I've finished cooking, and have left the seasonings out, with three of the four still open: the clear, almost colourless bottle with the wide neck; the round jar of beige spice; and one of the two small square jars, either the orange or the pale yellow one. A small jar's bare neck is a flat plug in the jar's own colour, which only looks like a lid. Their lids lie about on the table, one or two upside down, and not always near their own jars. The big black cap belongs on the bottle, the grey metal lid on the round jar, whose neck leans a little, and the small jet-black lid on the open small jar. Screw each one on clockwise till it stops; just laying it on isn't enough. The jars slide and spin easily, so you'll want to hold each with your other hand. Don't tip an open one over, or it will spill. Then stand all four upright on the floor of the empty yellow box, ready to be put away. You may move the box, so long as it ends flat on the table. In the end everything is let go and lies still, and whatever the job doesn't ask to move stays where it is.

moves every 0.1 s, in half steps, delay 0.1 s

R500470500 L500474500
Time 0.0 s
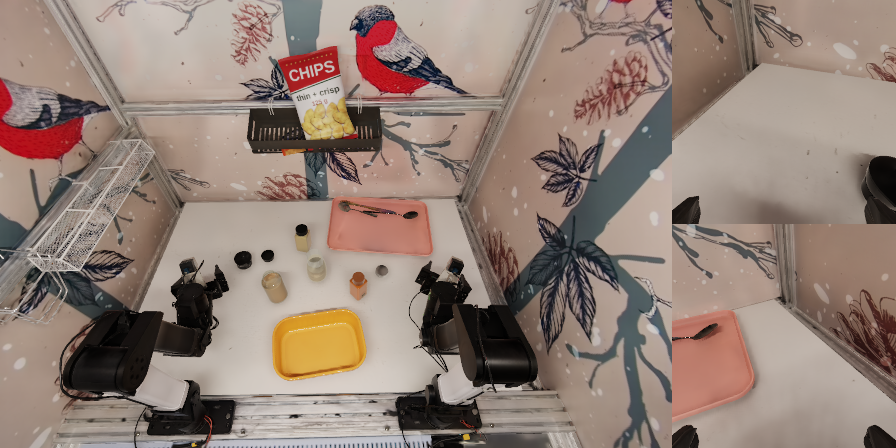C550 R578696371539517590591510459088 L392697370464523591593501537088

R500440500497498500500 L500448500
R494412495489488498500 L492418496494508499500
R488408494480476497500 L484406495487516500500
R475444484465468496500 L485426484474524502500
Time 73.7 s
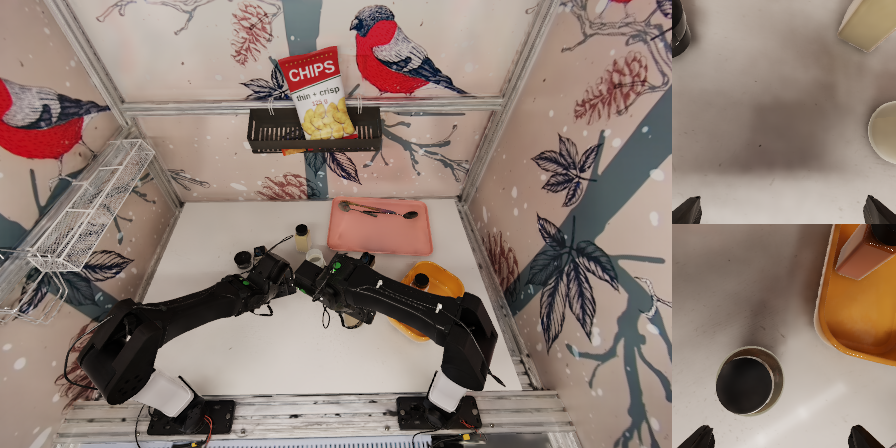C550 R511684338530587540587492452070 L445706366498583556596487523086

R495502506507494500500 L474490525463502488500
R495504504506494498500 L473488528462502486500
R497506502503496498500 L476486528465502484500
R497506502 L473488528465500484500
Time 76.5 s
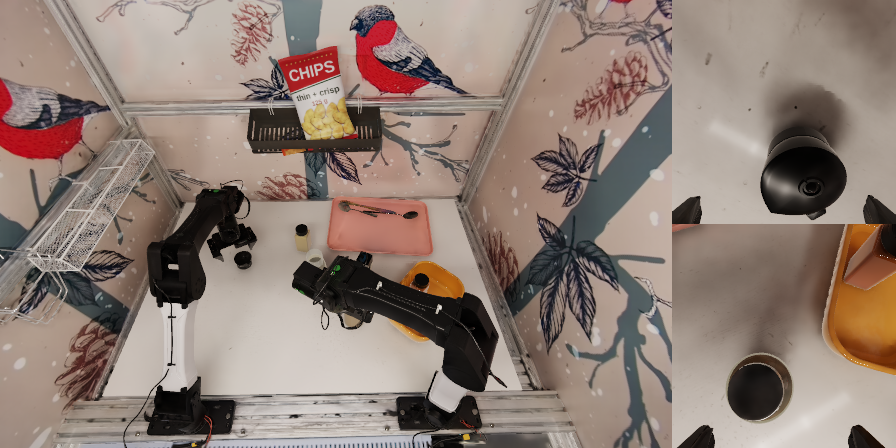C550 R511684339529585543589494454070 L412709392494600499584505553086

L517496502501502492500
L511496502
L506496501
L503496500
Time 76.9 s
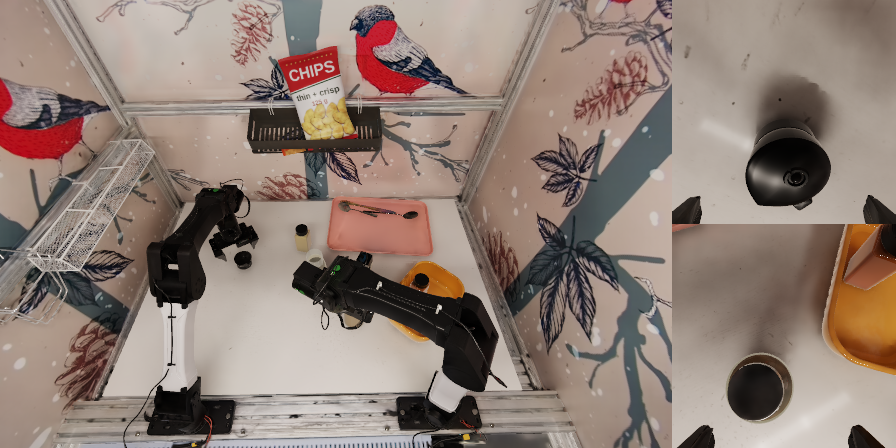C550 R511684339529585543589494454070 L414709392499600499585502553086

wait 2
R492512506501498502500 L503516500
R481524514502498503500 L503534498503500500500
R480538523504498505505 L503546498
R478548531505498506505 L503546500
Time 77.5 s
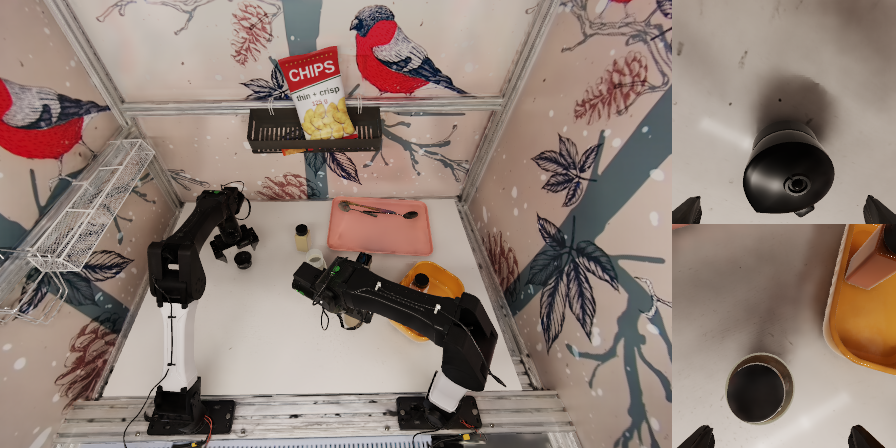C550 R510686340529585543589493454072 L414714390498600496585504553086

R487548532505498506505 L502524513509500498500
R492544536505498506500 L504518515510500500500
R495536534505500506500 L503510510507500500496
R494528529505500506500 L502506506
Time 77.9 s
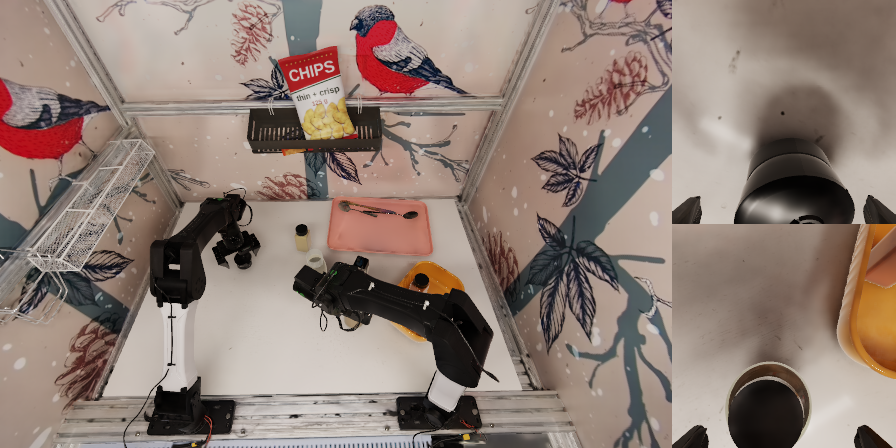C550 R510694343529585544589493455077 L414718390499600498585502553086

R492518523505498506500 L502500506504500499489
R492510519505498506500 L502500503503500500491
R492504513504500505491 L501500502503500500482
R494502512504500505491 L503500500503500500486
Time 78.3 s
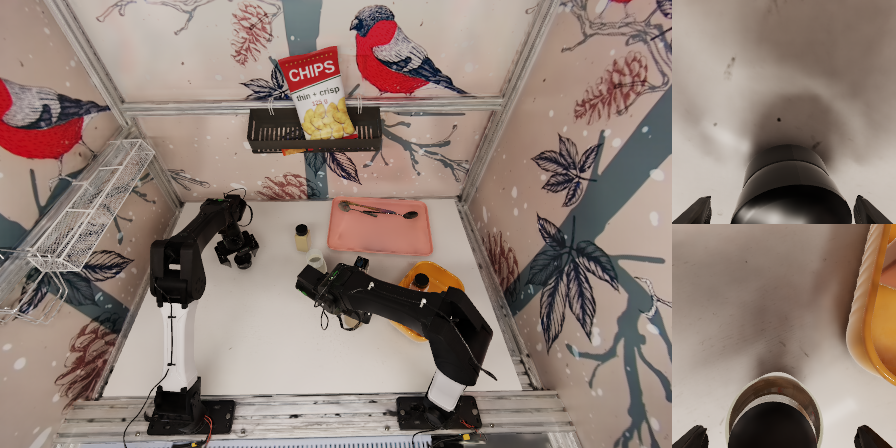C550 R509696344527585545589494456074 L414718391499600499585502553069

R496502511504500505477 L502500499503500500469
R496502511502500503482 L501494502503500500476
R497502510502500503466 L504464499503494500484
R498500507501500502475 L508438494503488500484
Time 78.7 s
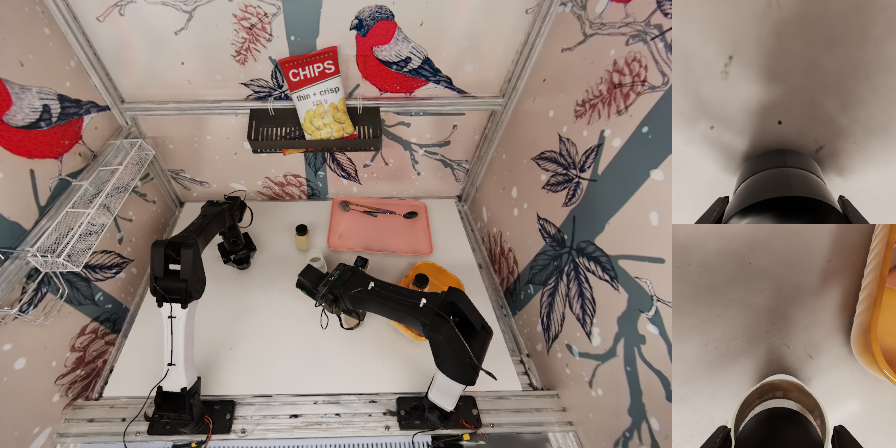C550 R509696345526585545590496456047 L414720391499600499585502553056

R501474504501502502485 L522422476502474499484
R502448506501502504486 L533414458502460499490
R510420517505506506486 L542422439499450498490
R518394531510508507490 L544436425493446498490
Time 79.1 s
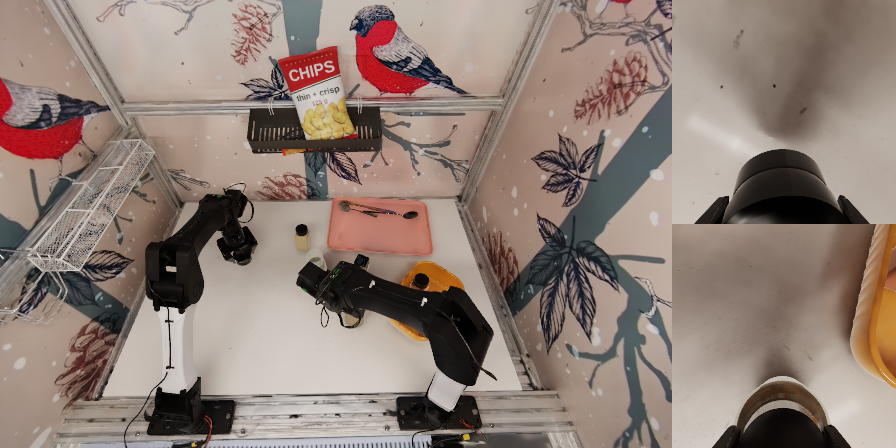C550 R509693346526586545589496455041 L419707388499600503578498563056

R529388536513510508490 L542452419490442497490
R540388533513510508490 L540458420490440497490
R545392526514510505490 L540456420490438497490
R547394522514510505490 L541452422492438496490
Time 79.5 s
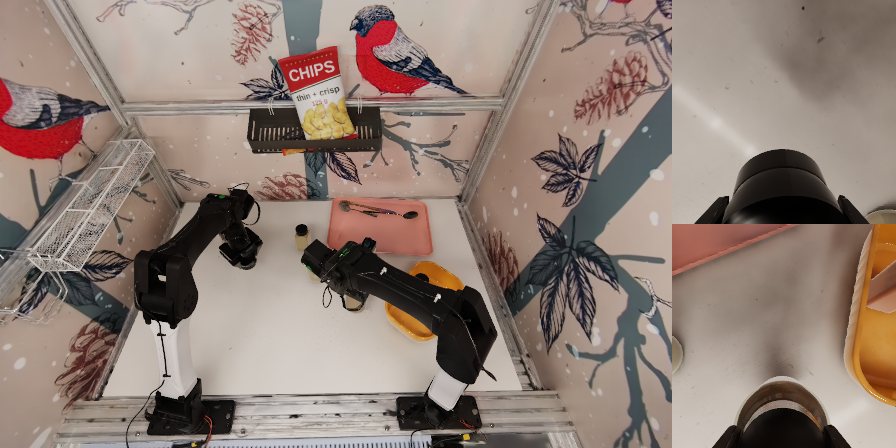C550 R513682352525585546586502449041 L426699376500600502560499580056

R548398521515508504490 L540452420492436496490
R553400520515508504490 L539454418492436496490
R560402520517510502490 L538456417490436497490
R564400519518510504490 L538458417490436497490
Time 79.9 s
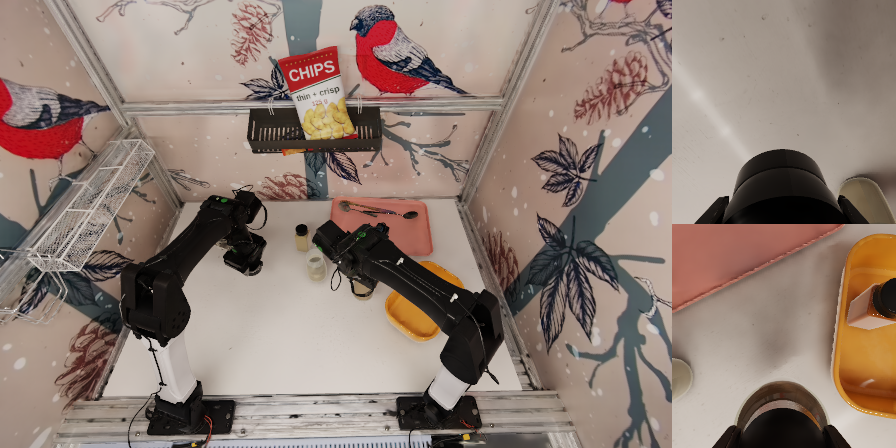C550 R519672356526585546583505444041 L434690366502600503538496593056

R573402518520510503490 L535462416490438497490
R581402514520512503490 L530464417489438498490
R566416508518508501490 L519476436490450500490
R569422508517508500490 L504490459488466501490
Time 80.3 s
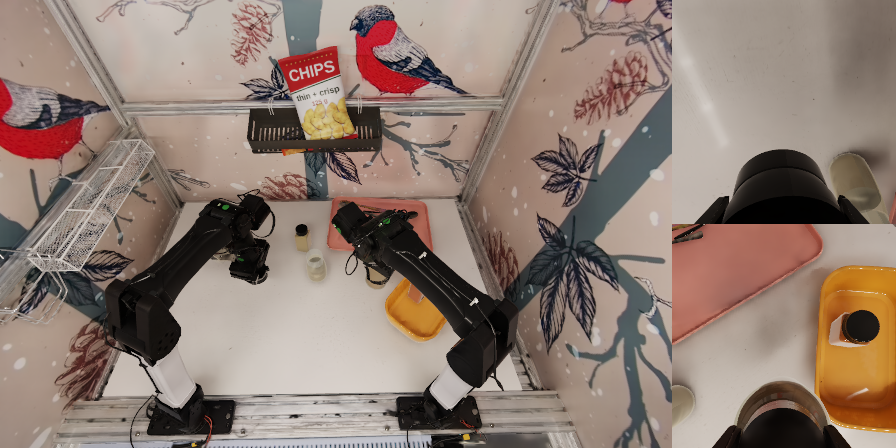C550 R530663359528584547579508439041 L441682355504600505514495599056

R574426509517510500490 L495504476490478503490
R576426511517510500490 L491510484488486504490
R584426509519512498490 L492510486490490503490
R585428506519512498490 L490510487491492504490
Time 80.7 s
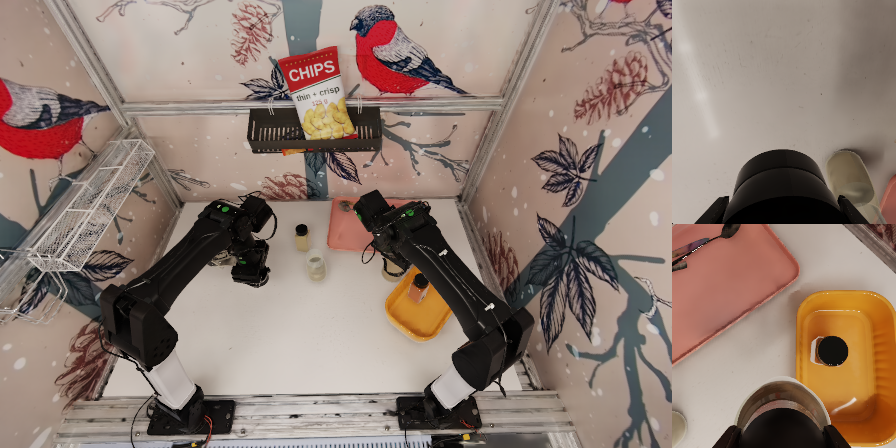C550 R540659361532583546575508434041 L441681353504600504507496600056

R586432505516514498490 L492510489491494504490
R589438506516516498490 L494510489492496503490
R589444506513516498490 L495508494494498502490
R578450501513514498490 L498508497
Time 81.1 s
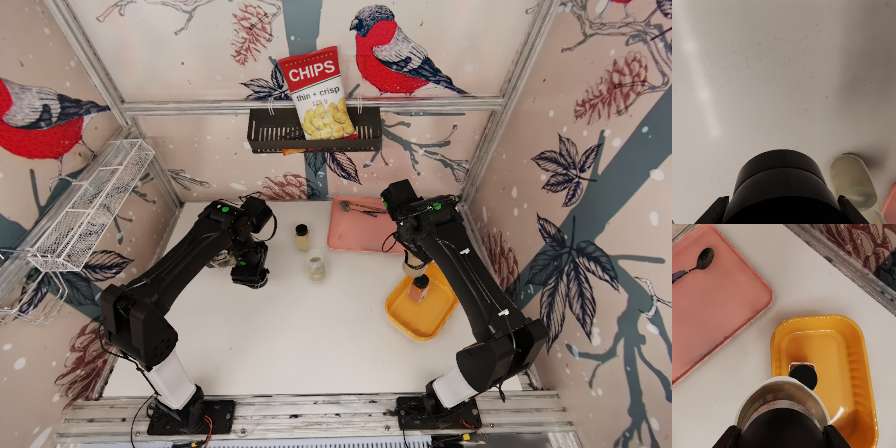C550 R555655362539582543568506427041 L441682352503600502505498600056

R578454501510514497490 L499506498
R578458501510516497490 L500506500
R558460501512512499490 L500506500
R554472502509512498490
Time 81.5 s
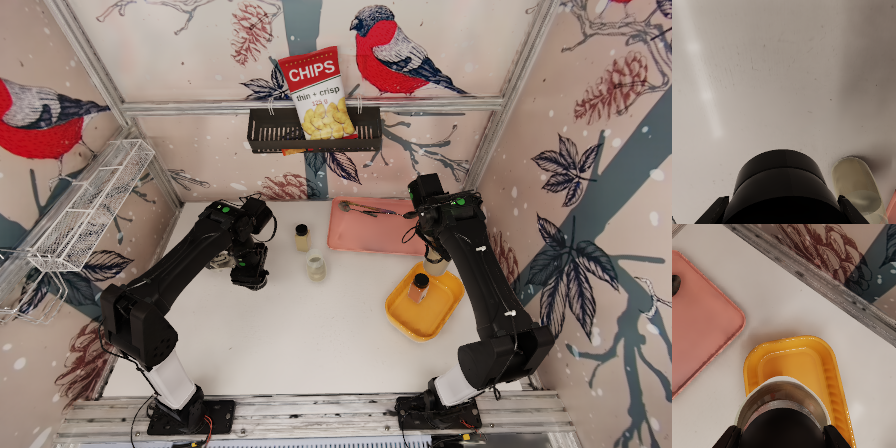C550 R569654362545582537559504419041 L441682351503600501505499600056

R552482503506514498490
R549498506502518499490
R549512508499522498490
R530528510497520500490
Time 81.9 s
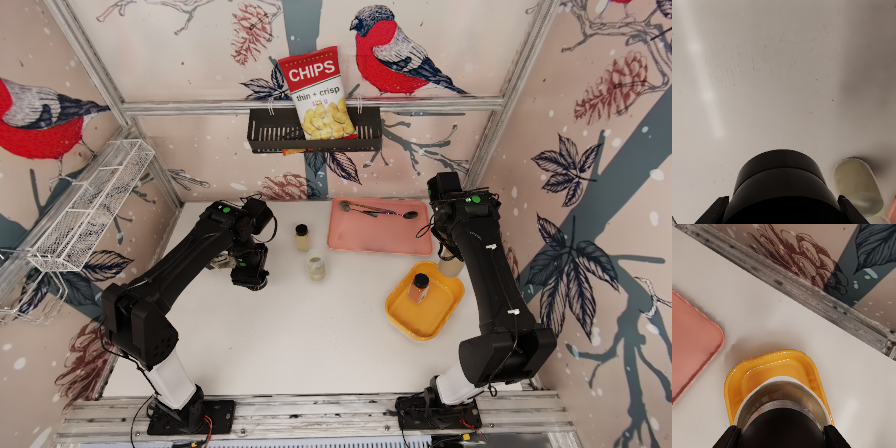C550 R576656361548583530552501415041 L441682351502600500505500600056

R518532507498520501490
R511528504500518500490
R506520508503516500490
R503516510506514501490
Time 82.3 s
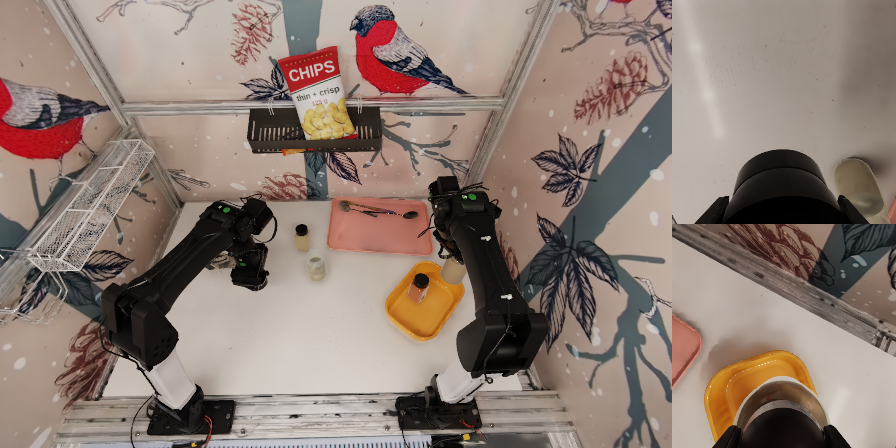C550 R578663361549585521546495411041 L441683351502600500505500600056

R502512509506514501490
R500510507506512501490
R500508507506510501490
R501508504506510501490
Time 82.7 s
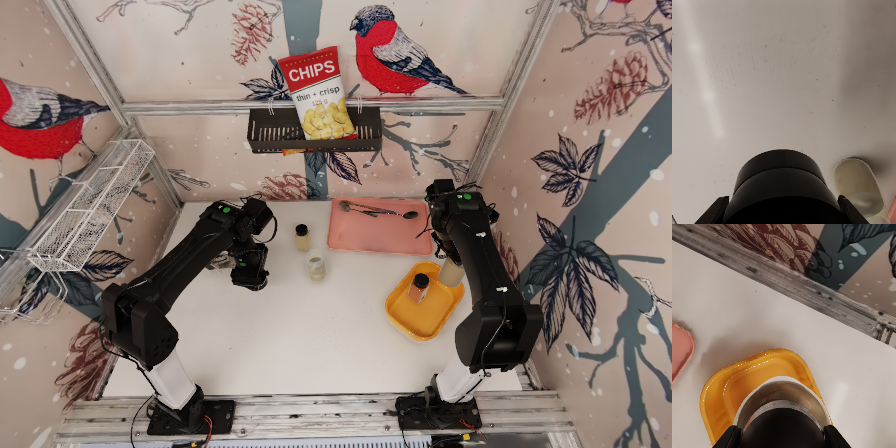C550 R578667361549585517542494409041 L441683351503600500505500600056

R499508506506510501490
R499504506506508501490
R499498506507506500490
R501494504507506500490
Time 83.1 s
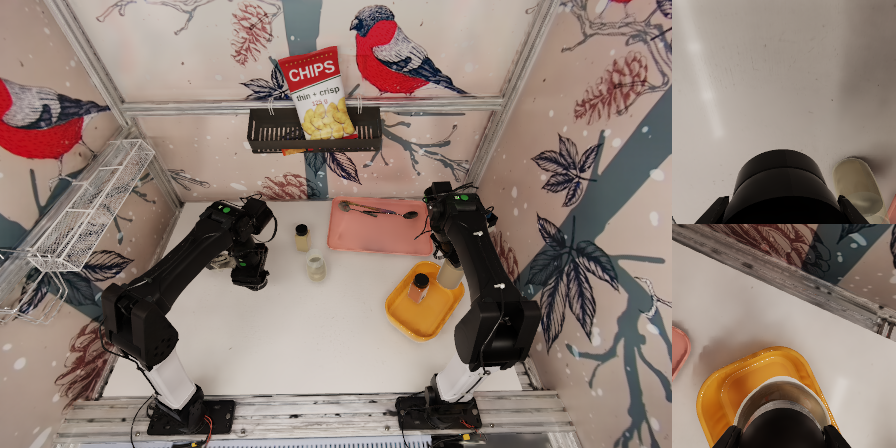C550 R578669362549586516540494408041 L441683351503600501505499600056

R501492504506504498490
R501490504506504498490
R501490504506504498490
R501490504506502498490
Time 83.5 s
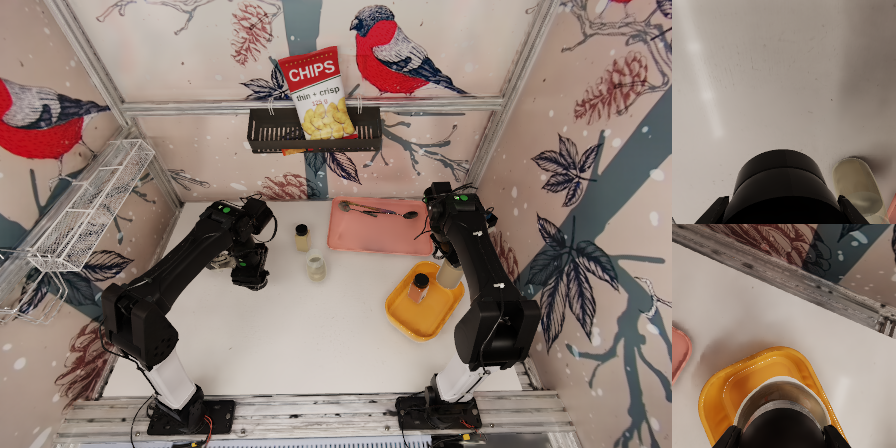C550 R578669362549586516538495408041 L441683352503600501505499600056

R501490504
R502490503
R502490503
R504492502
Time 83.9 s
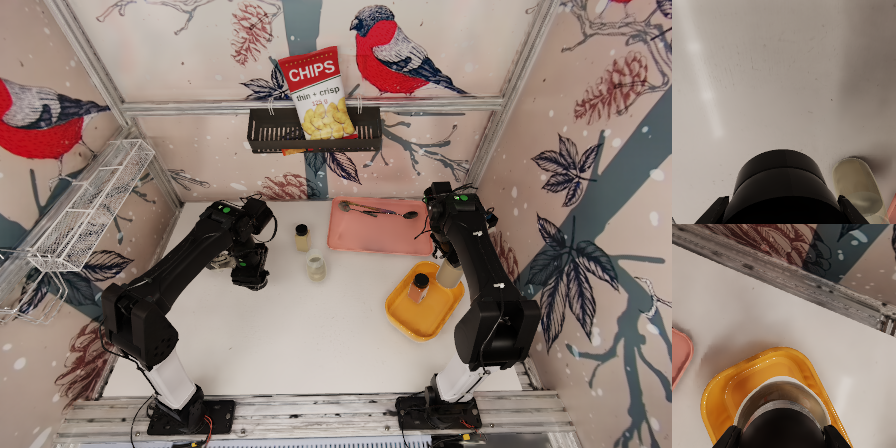C550 R578669362549586516538496408041 L441683352503600501505499600056

R504492502
R504492502
R503492500
R503492500
R500494500
R500494500
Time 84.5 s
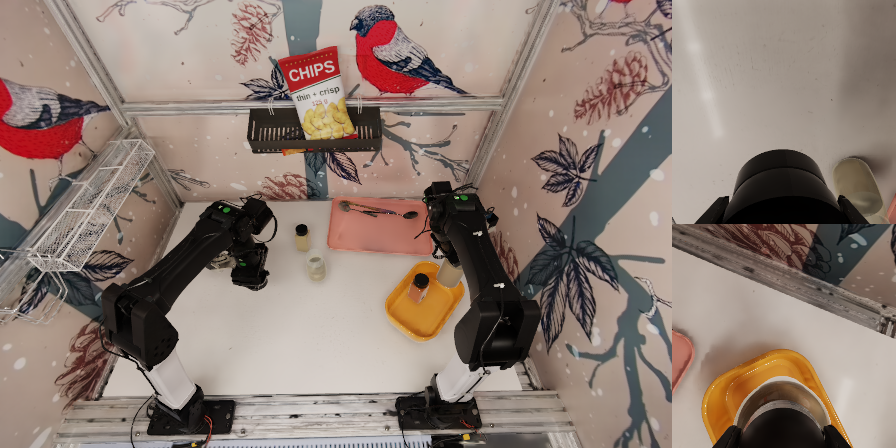C550 R578668362550585517538496407041 L441683352503600501505499600056

R500496500
R500496500
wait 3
R500520497
R500542497
R500564497
R499578498
R500582503
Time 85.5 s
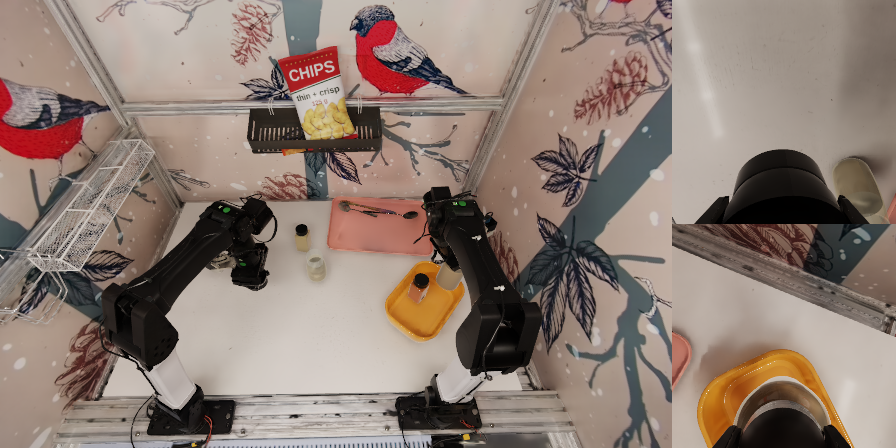C550 R578675361550585516538495407041 L441683352503600501505499600056

R498578507
R498576507
R498574507
R499570506
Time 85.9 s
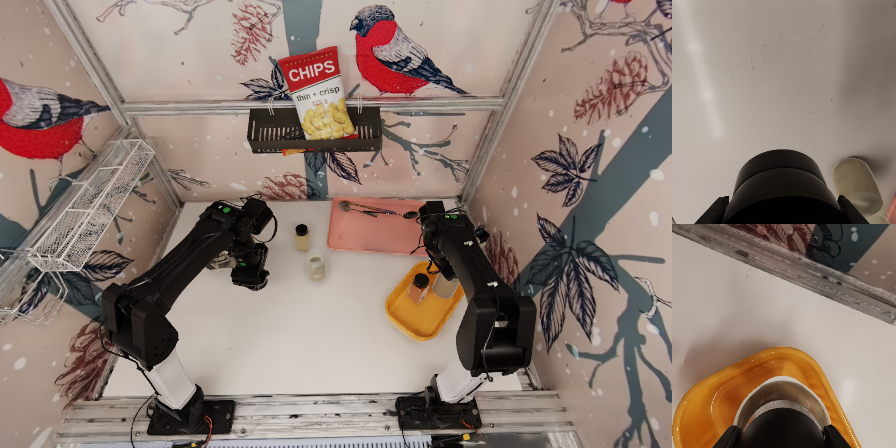C550 R578686362550585516538495408041 L441683352503600501505499600056

R498564504
R498550504
R500542503
R498532501
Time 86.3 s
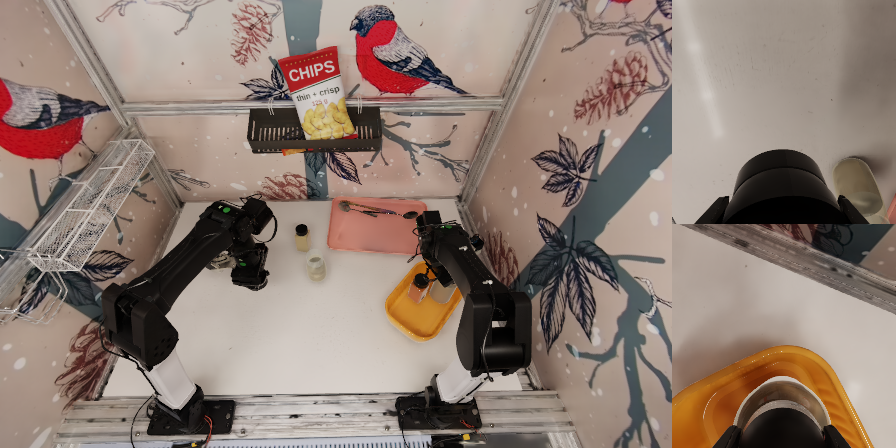C550 R578693362550585518538497407041 L441683352503600501505499600056

R498526497
R500524493
R500524490494502502490
R499524488494500502516
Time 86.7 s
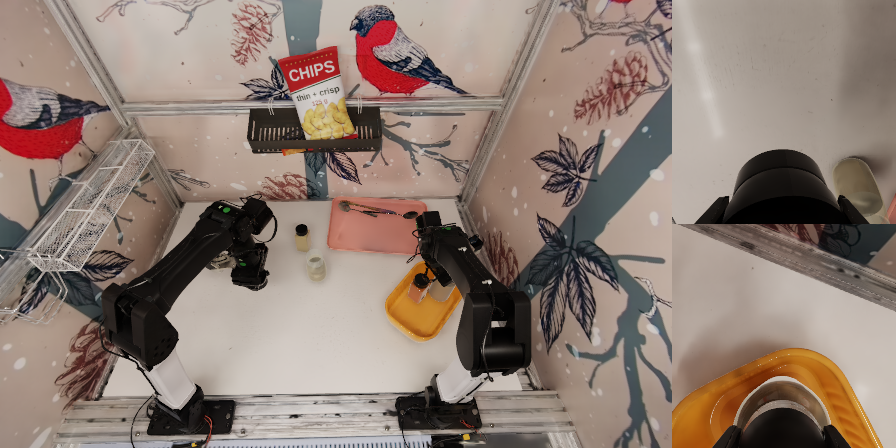C550 R578693363550584520538499407041 L441683352503600501505499600056

R499524488491500502516
R499520488494500502527
R499518488492500503516
R497510490494500502508
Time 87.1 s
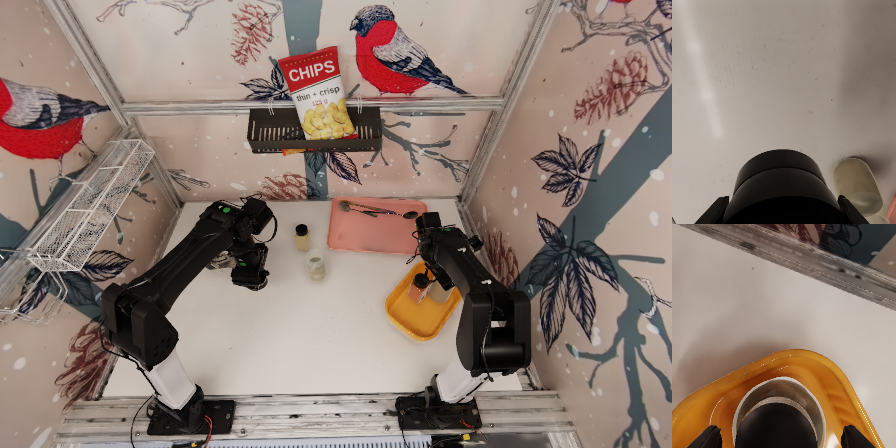C550 R578694363551584519538498407070 L441683352503600501505499600056

R495496494
R491488494
R490480493
R488466497
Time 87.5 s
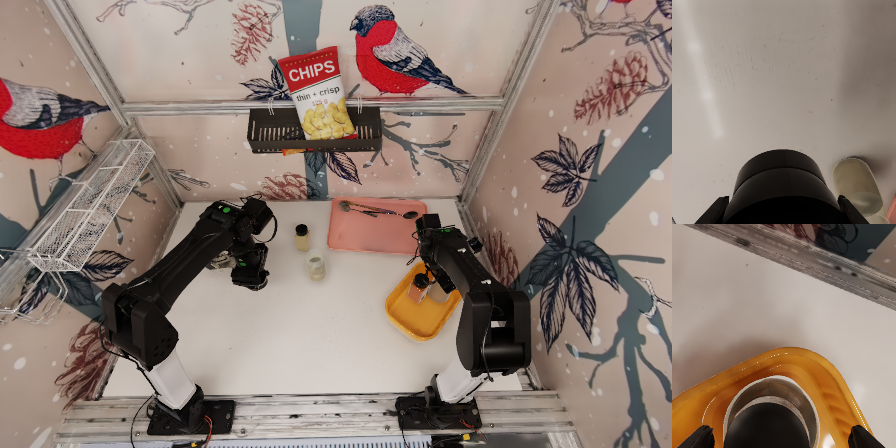C550 R578694362551584518538497407071 L441683352503600501505499600056

R486454498
R482440496
R480432493
R467432490503492498500
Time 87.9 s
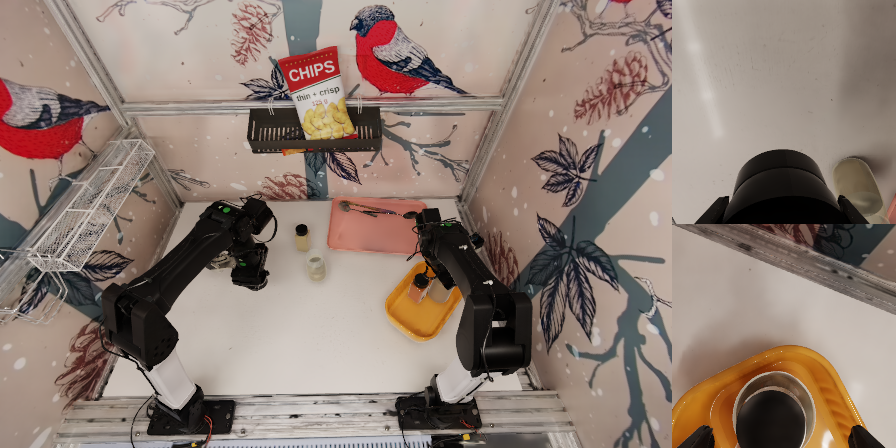C550 R577688363550584518538497407071 L441683352503600501505499600056

R455436486508486494500
R434452482514478489500
R422462486519474486500
R443478488516480488500
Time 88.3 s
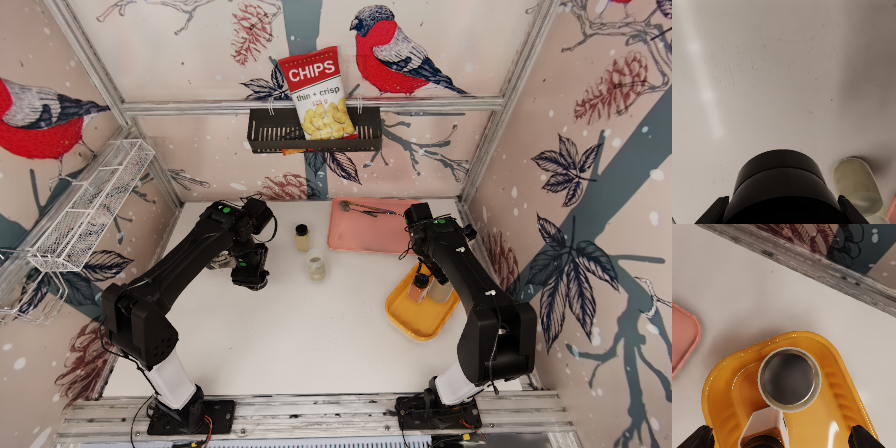C550 R567680361551581530549502413071 L441683352503600501505499600056

R441488494518482487500
R436490501522480486500
R438490501523482488500
R432490503527480490500
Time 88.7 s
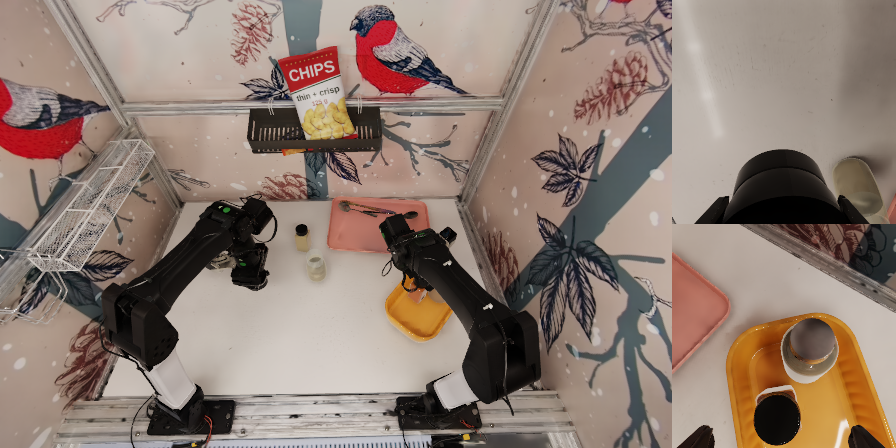C550 R555679360551575543561504421071 L441683352503600501505499600056

R430492507529480488500
R439492506527482490500
R432500509527480490500
R430504510530480490500
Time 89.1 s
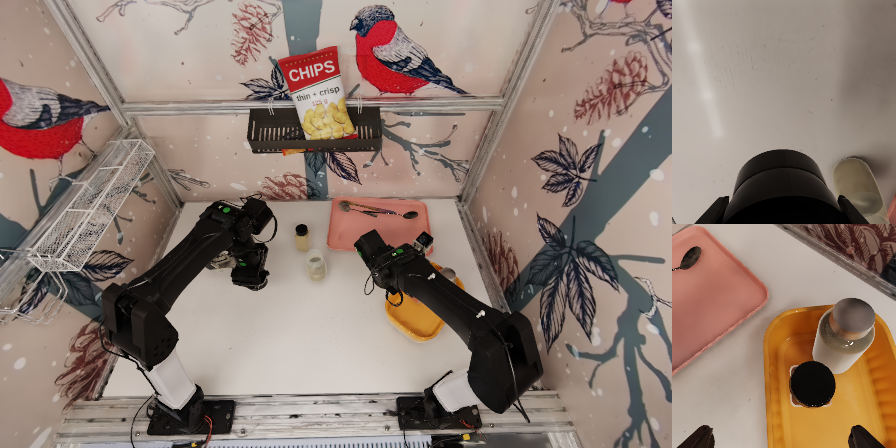C550 R545680360550566556571507429071 L441683352503600501505499600055

R437502510528482491500
R428508511530478493506
R424510515531478492506
R427514512527480490500
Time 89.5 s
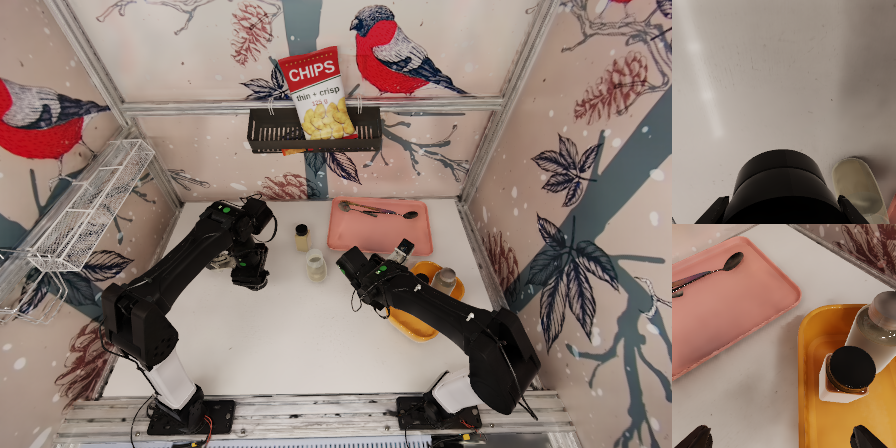C550 R535683360545556570579511440076 L441683352503600501505499600055

R420518513529478488500
R418520514528478487500
R420520510528478487500
R413518508528478487505
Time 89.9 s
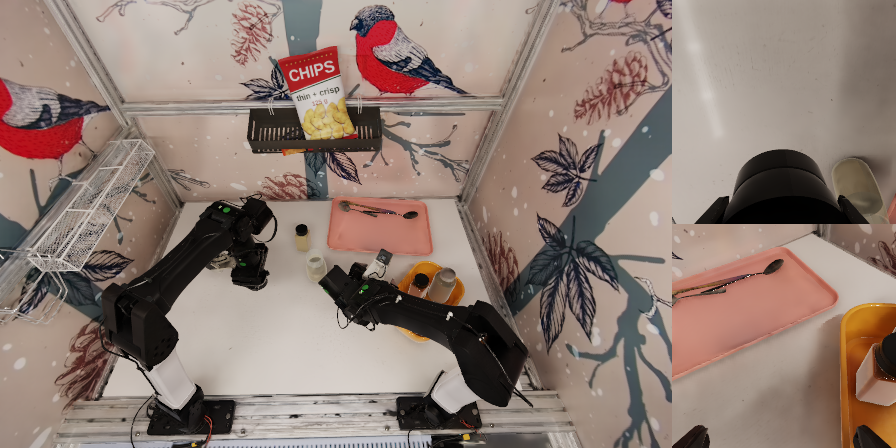C550 R524686360539546580586512451076 L441683352503600501505499600055

R412518506529478488505
R410518503527478490500
R408518501527478490500
R407516500527480490500
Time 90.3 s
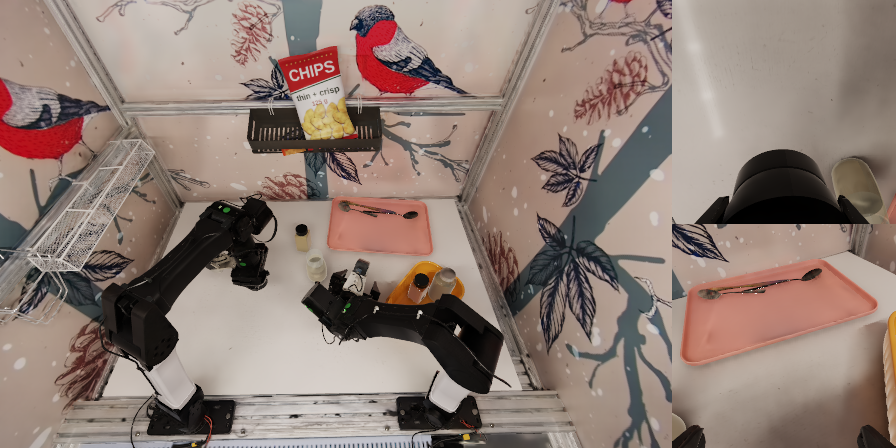C550 R510692360530532590593510465081 L441683352503600501505499600055

R407516500526480491500
R427510500521486494500
R437506502519488496506
R445502506516490495506
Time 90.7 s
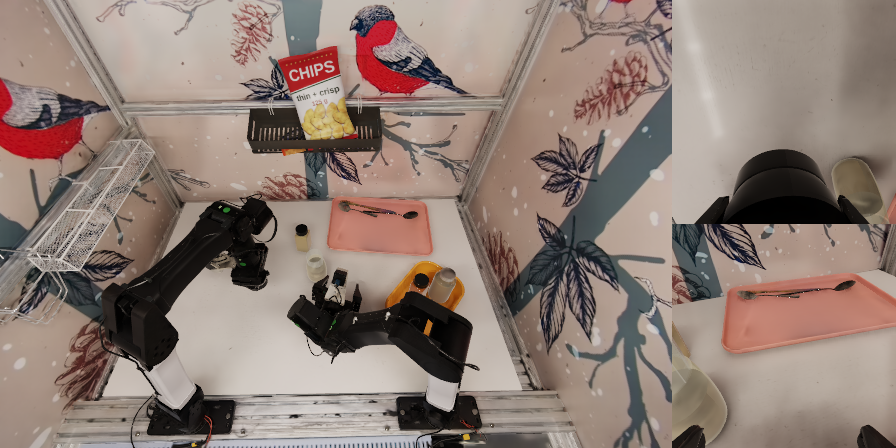C550 R499695360524523594596508474082 L441683352503600501505499600055

R446508505514490495500
R452510503511492494500
R457506502509492498500
R461502502507492500500
